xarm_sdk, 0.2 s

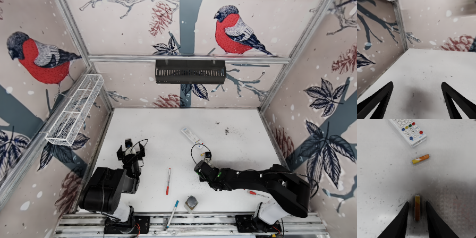R 253 -88 17, 61 2 -80, 4 -100 1, 30. L 358 335 111, 94 30 -17, 29 -95 -7, 91. Camera -99 85 884, 64 -2 -76, -1 -100 2
right.set_servo_cartesian([253.1, -88.0, 17.4, 179.6, -37.3, 2.5])
right.set_gripper_position(285)
left.set_servo_cartesian([357.8, 335.2, 110.9, -156.1, -79.4, -6.7])
left.set_gripper_position(850)

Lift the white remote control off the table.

right.set_servo_cartesian([256.4, -93.7, 19.4, 178.4, -39.1, 1.3])
right.set_gripper_position(288)
left.set_servo_cartesian([357.9, 335.2, 111.1, -156.1, -79.4, -6.7])
